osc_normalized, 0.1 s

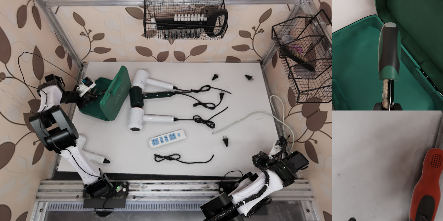R 118 -401 76, 47 -18 -86, -50 -86 -9, 52. L 427 395 121, 41 -60 -69, -82 -57 0, 10. Camera -91 20 946, 47 1 -88, 0 -100 -2

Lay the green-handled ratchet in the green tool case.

[-0.014, -0.013, -0.004, -0.005, 0.015, -0.029, -0.15, 0.000, -0.001, -0.024, -0.004, -0.005, 0.003, 1.00]
